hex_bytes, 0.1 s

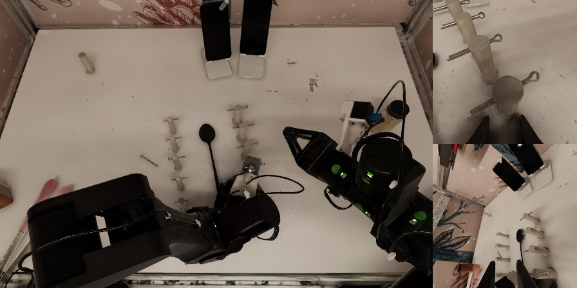R 138 509 270, -55 31 78, 58 81 9, 24. L 67 687 243, 27 56 79, 94 3 -34, 32. Camera 700, -1 90 44, 100 1 0

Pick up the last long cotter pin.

800800800800800800BA98157E575C7E17B07C2A38
